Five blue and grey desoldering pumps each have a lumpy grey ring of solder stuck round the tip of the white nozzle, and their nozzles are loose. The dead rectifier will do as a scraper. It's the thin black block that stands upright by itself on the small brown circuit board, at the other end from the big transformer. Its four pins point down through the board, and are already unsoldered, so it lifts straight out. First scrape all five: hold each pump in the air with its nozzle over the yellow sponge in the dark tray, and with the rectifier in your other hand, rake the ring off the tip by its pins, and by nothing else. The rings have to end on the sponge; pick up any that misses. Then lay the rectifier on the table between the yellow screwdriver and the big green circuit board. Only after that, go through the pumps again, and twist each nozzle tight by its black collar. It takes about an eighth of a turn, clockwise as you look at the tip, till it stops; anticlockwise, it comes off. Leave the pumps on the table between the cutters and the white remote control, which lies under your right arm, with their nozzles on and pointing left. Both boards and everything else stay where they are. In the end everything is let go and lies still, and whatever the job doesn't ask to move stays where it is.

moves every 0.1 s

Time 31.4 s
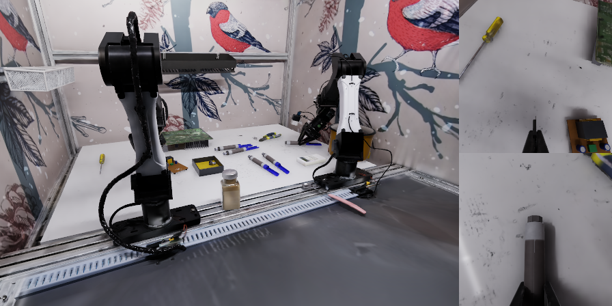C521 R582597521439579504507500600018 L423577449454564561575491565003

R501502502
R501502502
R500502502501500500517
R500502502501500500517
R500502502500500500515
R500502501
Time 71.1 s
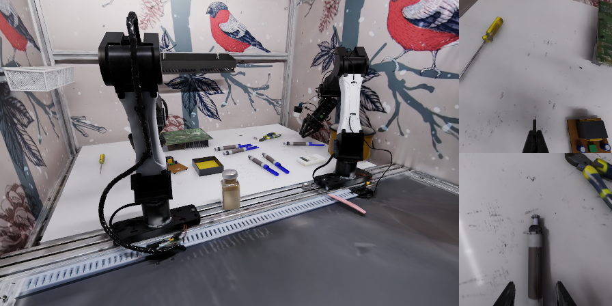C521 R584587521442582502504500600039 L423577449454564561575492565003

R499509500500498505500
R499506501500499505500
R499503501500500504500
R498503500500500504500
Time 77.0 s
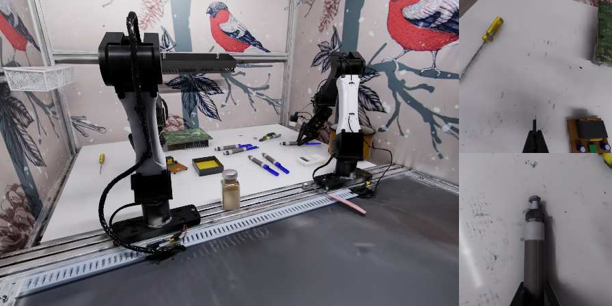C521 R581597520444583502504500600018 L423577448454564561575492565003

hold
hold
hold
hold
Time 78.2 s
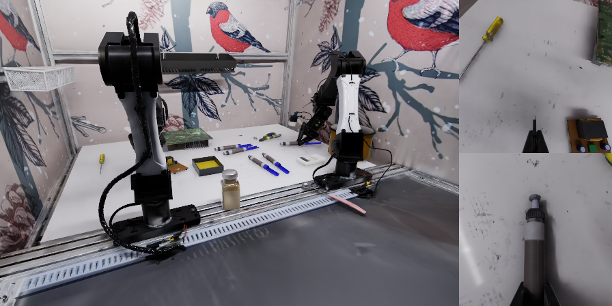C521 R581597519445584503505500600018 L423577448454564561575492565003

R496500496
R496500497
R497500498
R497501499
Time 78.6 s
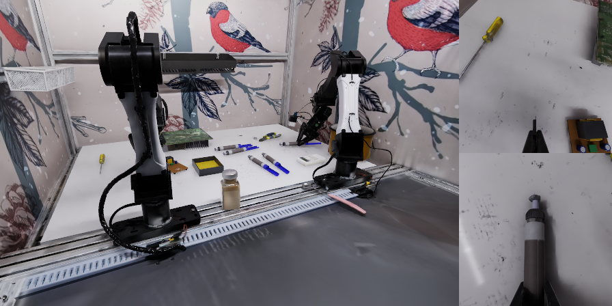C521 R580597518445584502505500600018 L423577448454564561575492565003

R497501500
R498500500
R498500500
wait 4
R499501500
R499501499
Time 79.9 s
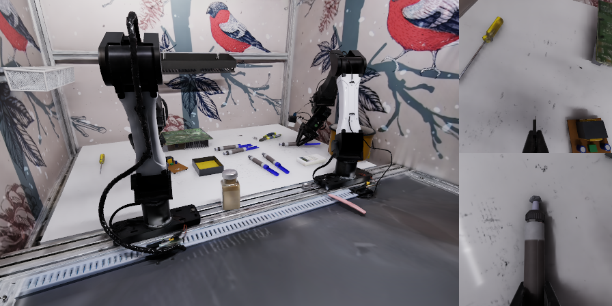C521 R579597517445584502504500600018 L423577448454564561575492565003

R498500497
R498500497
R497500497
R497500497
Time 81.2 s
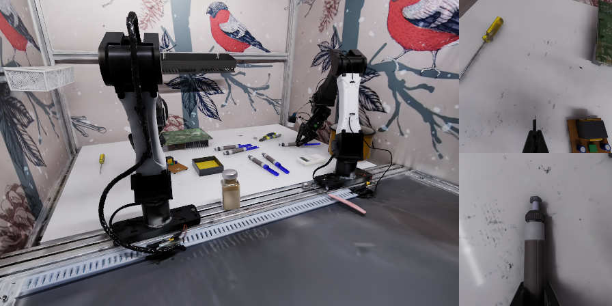C521 R579597517446584503504499600018 L423577448454564561575492565003

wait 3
R502501499
R502501499
R501500498
R501500498
R500501497
R500501496
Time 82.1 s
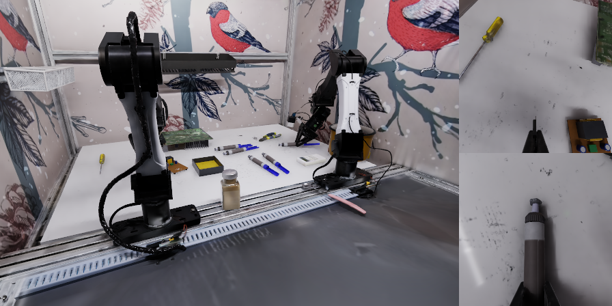C521 R578597516445584502504499600018 L423577448454564561575492565003

R500501496
R501500497
hold
hold
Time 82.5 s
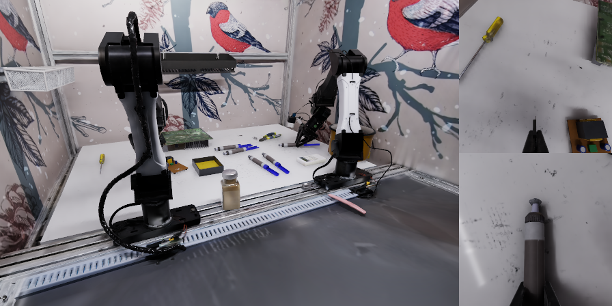C521 R578597515445584502504500600018 L423577448454564561575492565003

R501498501501500499490
R501495502502500499490
R501490504504500499490
R501486506506500499490
R501481509508500499490
R500476512510500500490
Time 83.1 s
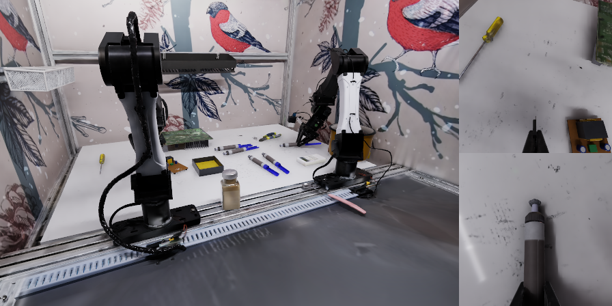C521 R579595514448585503504499600018 L423577448454564561575492565003

R498477513509500502490
R496481511508500503490
R496487510506500503490
R496489510505500503490
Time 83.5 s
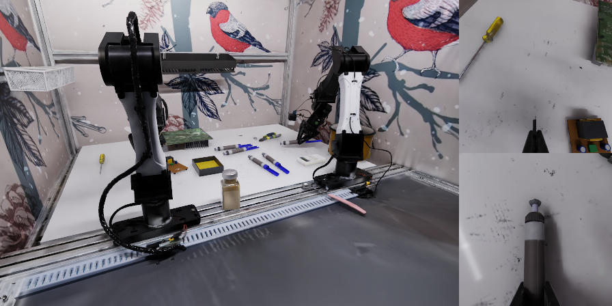C521 R579593515449586505504496600018 L423577448454564561575492565003

R496488510505500503490
R495488510505500504490
R495488510505500503490
R495489510505500503490
R496491509504500503490
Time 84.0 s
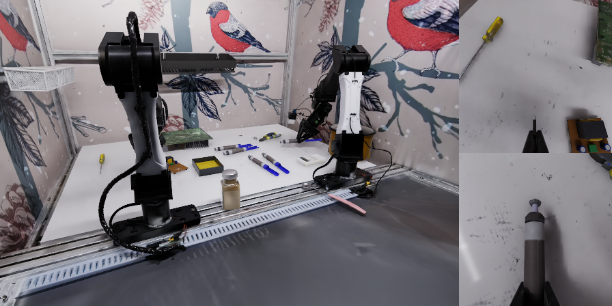C521 R579591516448585507504494600018 L423577448454564561575492565003

R497494507503500502490
R498497505
R499499503
R500500502
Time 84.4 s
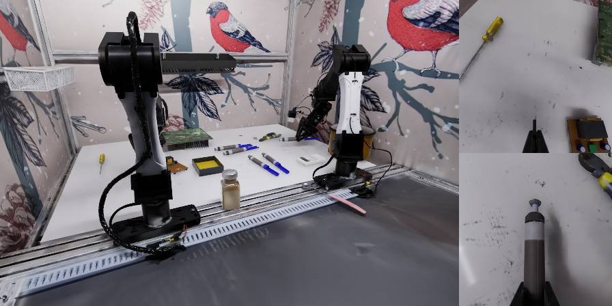C521 R578590517447584509504492600018 L423577448454564561575492565003

hold
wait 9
R497495496 L507500500500502500498
R493489493 L514500499500505500498
R483482485498501500490 L523499498500508500498
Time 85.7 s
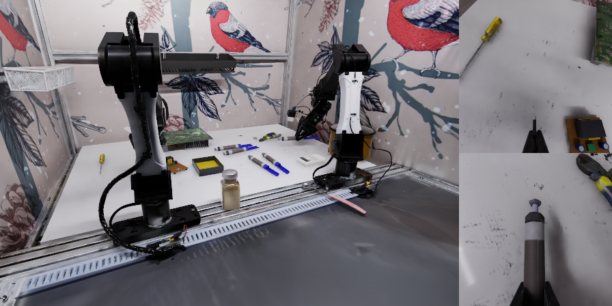C521 R577589517447584510504491600018 L425577449455564562576491564003

R475478477496502500490 L531500497500511500498
R479484476494503499490 L525501496499509500498
R478493470490504499490 L527503495498510500498
R477500467488506498490 L531504494497511500498
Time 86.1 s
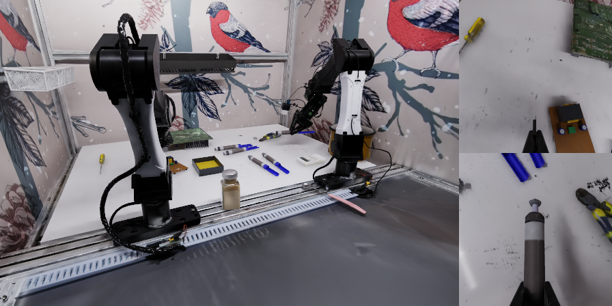C521 R568581513446584509504492600018 L433575449461563567582490557003

R474503464487506497490 L536505494497513500498
R471501463487507497490 L537504494498513500498
R472501466487508496490 L535505493498513500498
R472503465487509496490 L536505493497513501498
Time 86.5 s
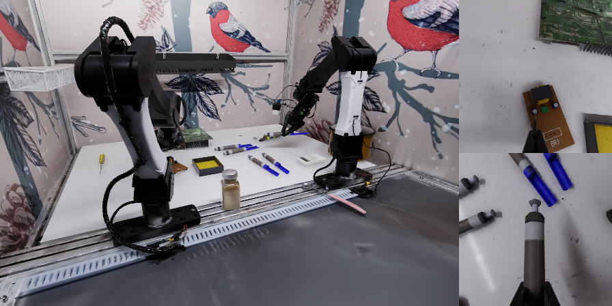C521 R557580502447585501506503600018 L445575448471563572589490544003

R483505475489508496490 L524504494498509501498
R484505475490509496490 L523504494498508501498
R481504475490509496490 L523504493498508501498
R475504470489509496490 L529504493498510501498
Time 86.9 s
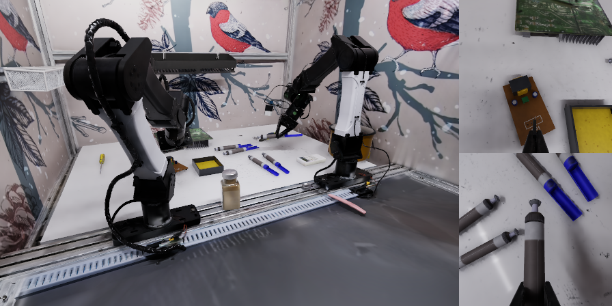C521 R548580494448585495511513599018 L453575448479563575594491534003

R481503477492506497490 L522504493498508501498
R483504479492508496490 L521504493498507501498
R481504478491508496490 L524504493498508501498
R474503472490508496490 L532503493498511501498
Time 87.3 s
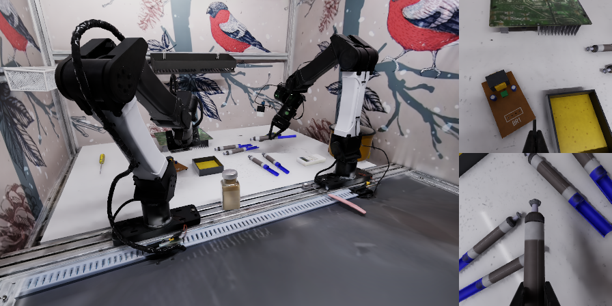C521 R540579486449586489515522596018 L462575447487563576597491523003

R481503478493507497490 L522503494499507500498
R482503480493508497490 L520502495499506500498
R480503480493509497490 L522502496499507500498
R473503476492509496490 L529502496499509500498
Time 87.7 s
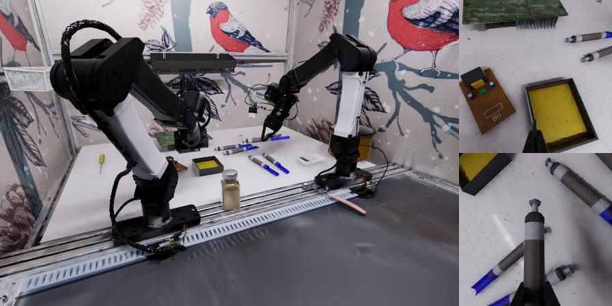C521 R531579478450585483520530593018 L470575446495564577599492513003

R480503481494506497490 L521502498499507500498
R480502484494508497490 L518502501499505500498
R477502484493509497490 L517501504500504500498
R469501480492508497490 L522500506501506500498
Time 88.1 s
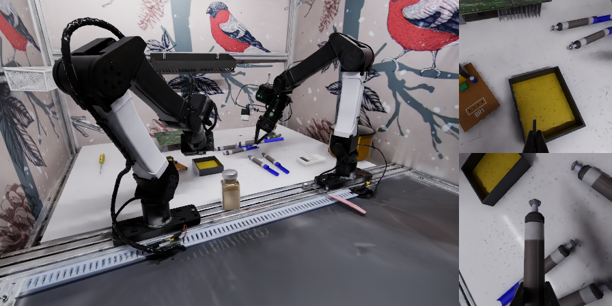C521 R524578469452585478524537590018 L476578444500567575600494506003

R474501486495506498490 L517495507503504499498
R474503488494507498490 L515494511504503498498
R472505486493508498490 L514495513504502498498
R468506483493508498490 L516498514504503498498
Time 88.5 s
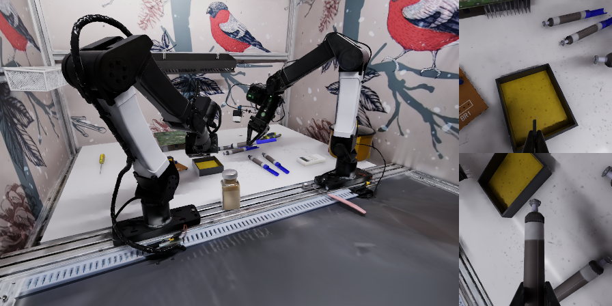C521 R516578462453584474529543586018 L479580445502567574600494502003

R468508483494506499490 L514498514504502498498
R472509489496506499490 L512496514505501498498
R476509494497506500490 L510495513504501498498
R479508496498505500490 L509493512504501498498
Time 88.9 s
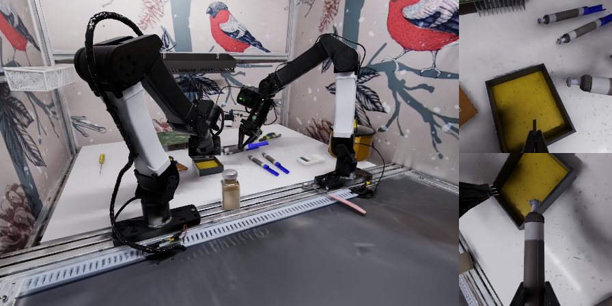C521 R509579456453583470533548582018 L481583447503567574600494501003

R483508498500504501490 L508493512504500498498
R485509500 L508494511504500498498
R487510501 L507495510503500498498
R489511502 L507495509503501498498
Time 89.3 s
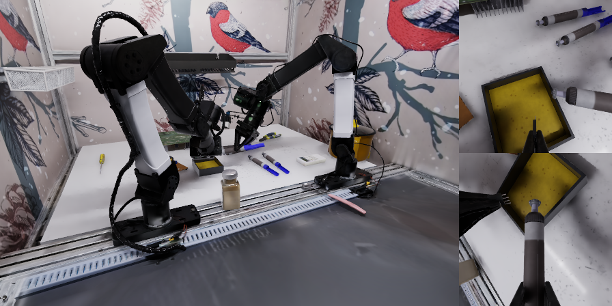C521 R505580454452582470534550580018 L482583449503566575600493501003

R491511501 L507494510503500498498
R493510500 L507495510503500498498
R494510500 L507496510503500499498
R496510501 L507496509503500499498
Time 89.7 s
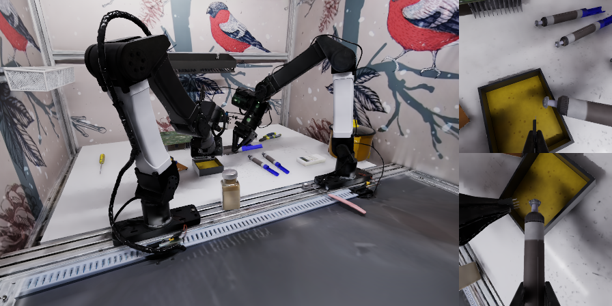C521 R503580453451582470534550580018 L483584450503566575600493501003

R498510503 L506495508503500498498
R499510504 L506493508503500498498
R499511504 L505492507503500498498
R500511504 L505493506503500499498
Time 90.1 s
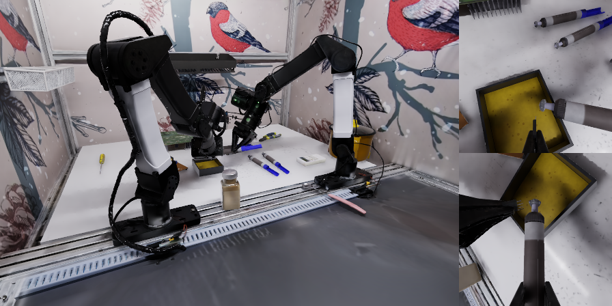C521 R503580453451582470534550580018 L483584450504566575600493501003

R500511504 L505494506503500499498
R500510503 L504494506
R501508501 L504495505
R501505500 L502496503
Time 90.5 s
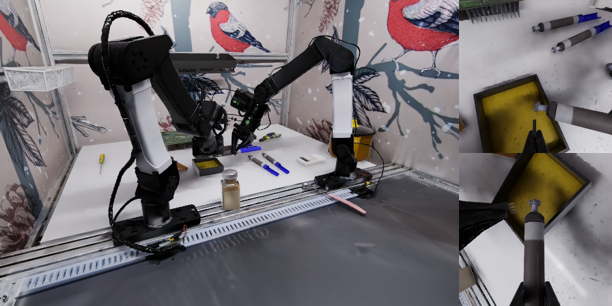C521 R503583453451583472535548581018 L484583452504564576600492501003

R501502500 L501498501
hold
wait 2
L501502502
L502504504
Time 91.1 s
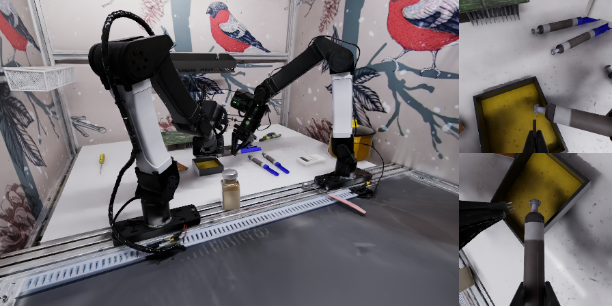C521 R503583454451583472535548581018 L484583452504564577600492501003

L503505507
L504504508
L503501507
L502499505
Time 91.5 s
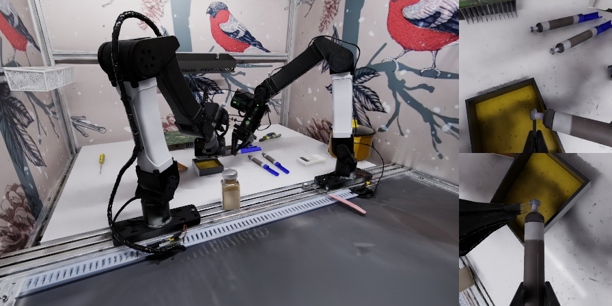C521 R503583454451583472535548581018 L485584454504565576600493501003

L501499503
hold
hold
hold
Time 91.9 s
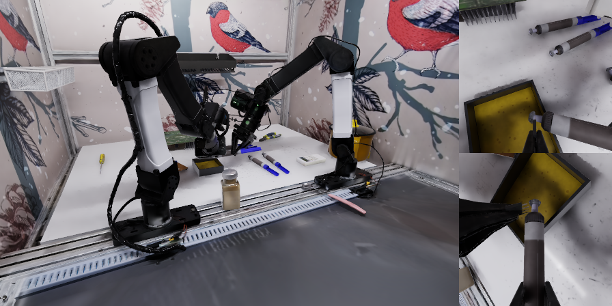C521 R503583454451583472535548581018 L485584455504564577600492501003

hold
L500501501
L500501502
L500502502
L501501502
L501501502
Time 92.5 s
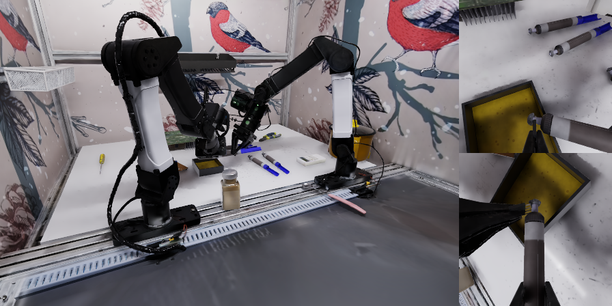C521 R503583454452583472535548581018 L486585455504564577600492501003

L502501502
L501501502
L501502502
hold
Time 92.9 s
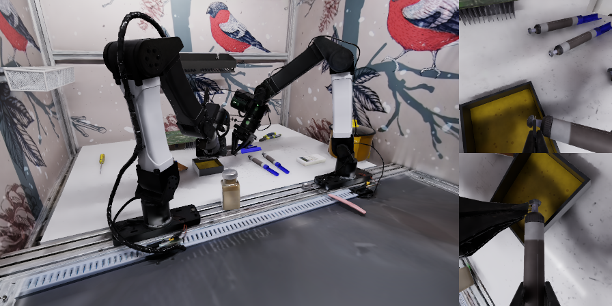C521 R503583453452583472535548581018 L486585456504564577600493501003

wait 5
L499500501
L497501501500500501498
L494502502500499501498
L491503503499498502498
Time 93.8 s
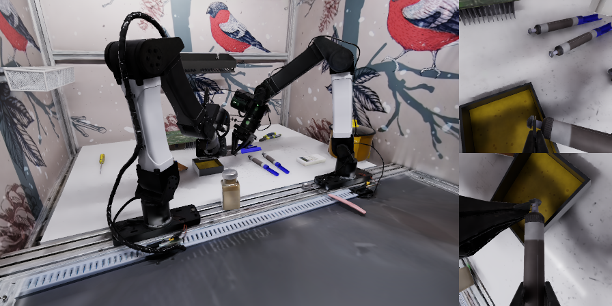C521 R503583453452583472535548581018 L486586456504564577600492501003

L488503503499497502498
L487503503499497503498
L484502503499497504498
L484502502499497505498
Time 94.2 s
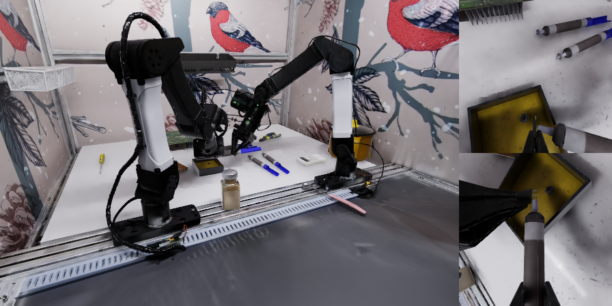C521 R503583453451583472535548581018 L483586457501564577600493504003

L485501502499497505498
L485502501499497505498
L487502500499498504498
L487503500499498505498
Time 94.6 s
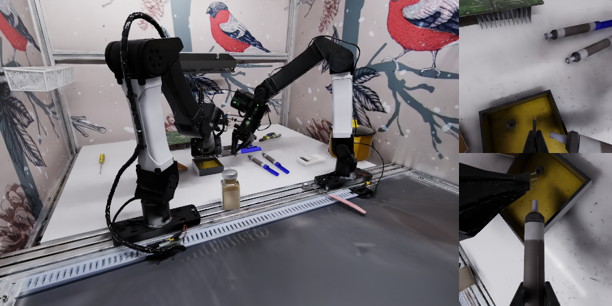C521 R503583453452583472535548581018 L480585458499564577600494507003

L487503500498498505498
L488503499498498505498
L487503499498498505498
L487504499498498505498
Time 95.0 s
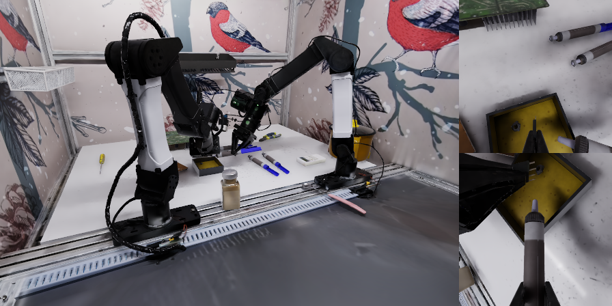C521 R503583453452583472535548581018 L478585459496564577600496508003

L488504498498498504498
L491504498498498504498
L493504497498499504498
L494504497498499503498
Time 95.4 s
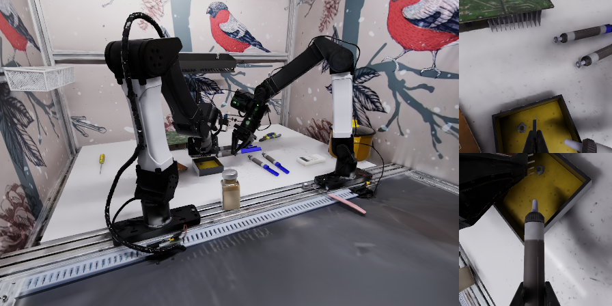C521 R503583453452583472535548581018 L477585459495563577600497509003

L495504497498500503498
L495504497498500503498
L495504497498499503498
L496504497498499502498
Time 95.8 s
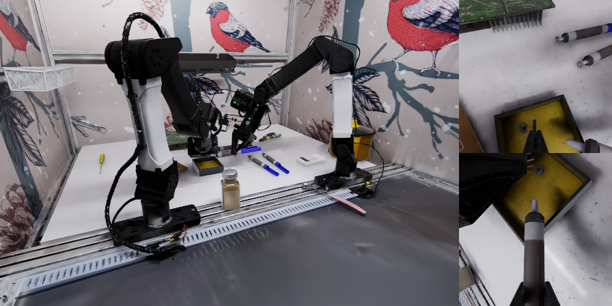C521 R503583453452583472535548581018 L476585459494564577600498509003

L497504497
L498503498
L499502498
L499502499
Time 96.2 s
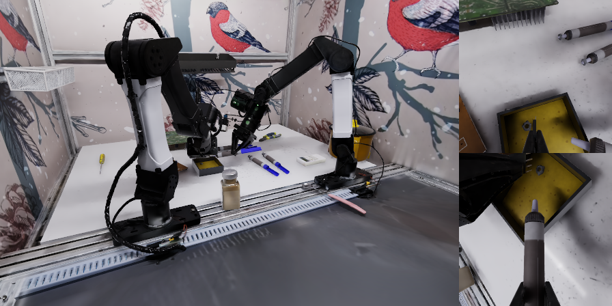C521 R503583453452583472535548581018 L476586459493564576600499510003

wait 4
R505497499 L500498497500502499498
R510494498 L499497495500504497498
R515493496502502499490 L500494491500507495498
R519488495504504500490 L502491487501509493498
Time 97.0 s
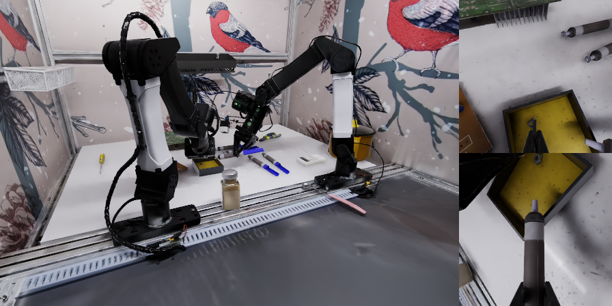C521 R506584452453584472536547581018 L474586458495565576600498509003

R517487499510510500490 L509488486502509493498
R514489503514515500490 L514490485501509494498
R508495504517518500490 L518492485500507496498
R504498508518521500490 L519494484499505497498
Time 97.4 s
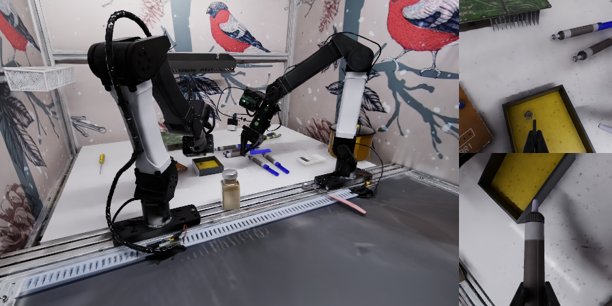C521 R512583450453587486544537582018 L476582454502564577600494503003

R502498512520523500490 L521495484499504498498
R501497515521525501490 L518496485
R501495516522526502490 L513496487
R502495517522527503490 L509495489
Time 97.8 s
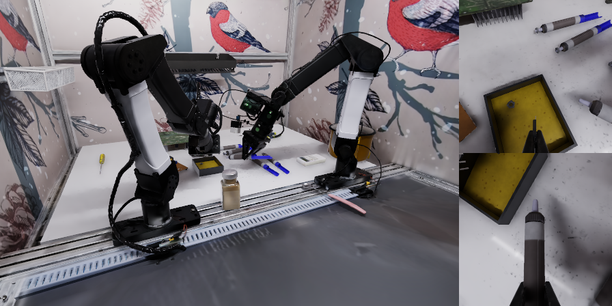C521 R513586450457590509559520578018 L481582451505565576600494499003

R503494519522527503490 L505495493501498497498
R504493519523527504490 L503495495501498497498
R504495518521526504490 L502496497501498497498
R504500517520524504490 L502496497
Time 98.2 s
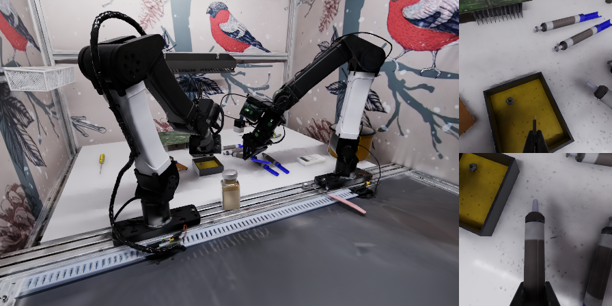C521 R514586451461586533572506569018 L482581450504565576600494500003

R504509516516520503490 L502496497
R504514514513516503490 L503495498
R503509512509512504490 L502496498
R499506510507509505490 L501499498
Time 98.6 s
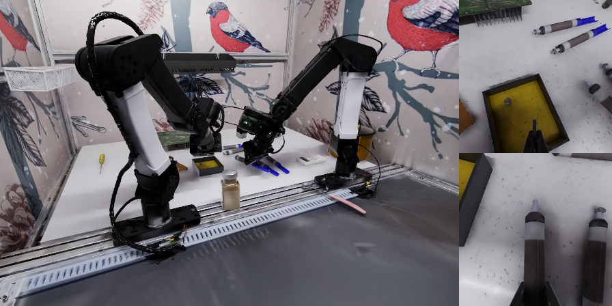C521 R516592453467583545580499560018 L482580450505564577600492500003

R496504508505507505490
R496505506504505504490 L500502499
R498506504504504503490
R499505504504504503490
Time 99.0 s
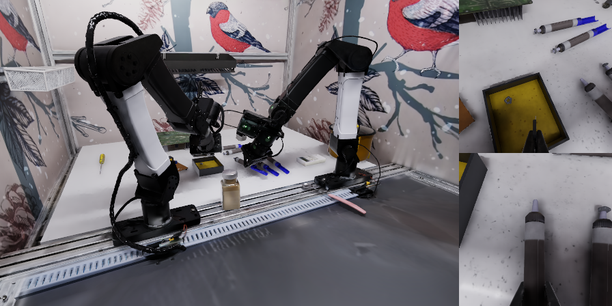C521 R516595454467582547581499559018 L482580449505564577600491501003

R498504504504504503490
R498504504504503503490
R498503504504503503490
R498502503503503503490
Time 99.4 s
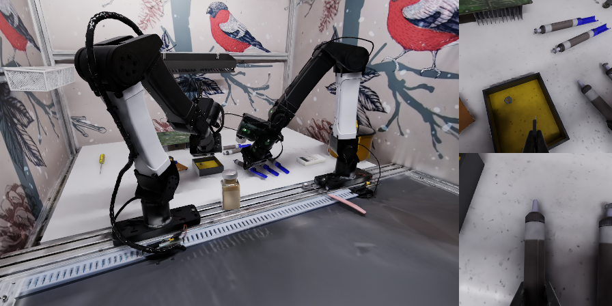C521 R515597454467582547581499558018 L482580449505564577600491501003

R499500503503503503490
R499499503503503503490
R501499503503503502490
R501499503503503501490
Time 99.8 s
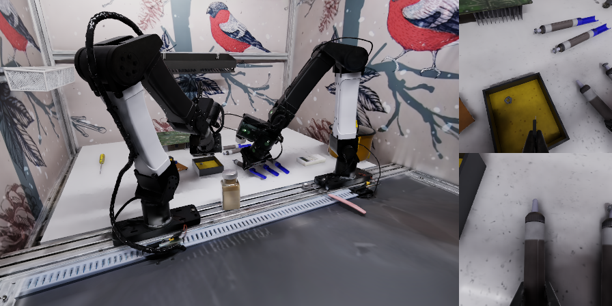C521 R515597454466581547581500558018 L482580449505564577600491501003

R501499503503503501490
R501499503503503501490
R501498503503503501490
R501498503502502501490
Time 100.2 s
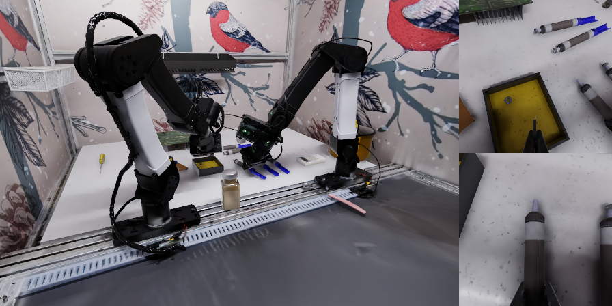C521 R515597454466580549582500557018 L482580449505564577600491501003

R501499502
hold
hold
hold
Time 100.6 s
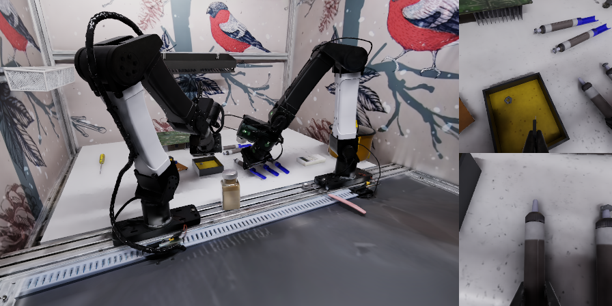C521 R515597455466580550583499556018 L482580449505564577600491501003

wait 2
R499501500
R499502499
R499503499
R499504499
R500503499
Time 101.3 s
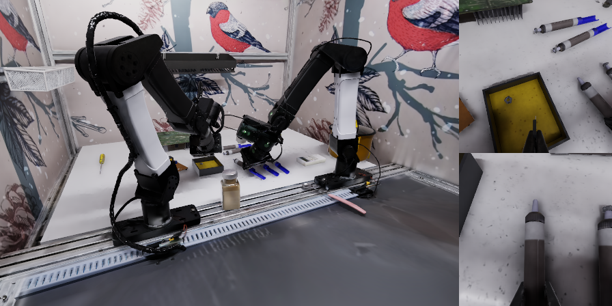C521 R515598455466579550583500556018 L482580449505564577600491501003

R500502499
R500501499500500500520
R500501499500500500520
R500502499500500500517
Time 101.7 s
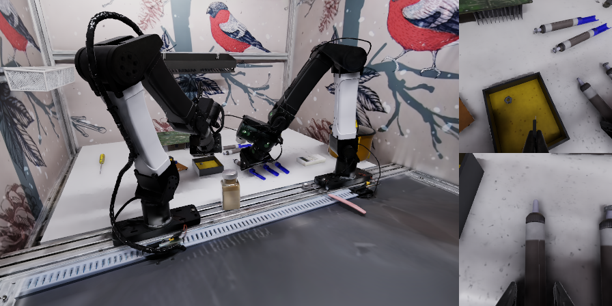C521 R514598455466579550583500556036 L482580449505564577600491501003

hold
R501502500
hold
R497491500500500503500
R494482501500500506500
R494468500500500506500
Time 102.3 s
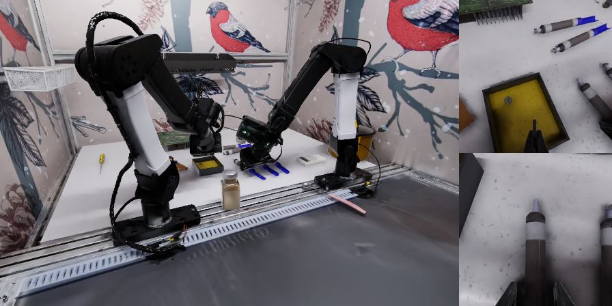C521 R514597455465579550583501556036 L482580449505564577600491501003

R495455500500500506500
R505460505500502503500
R514471509500504501500
R525487513500505497500
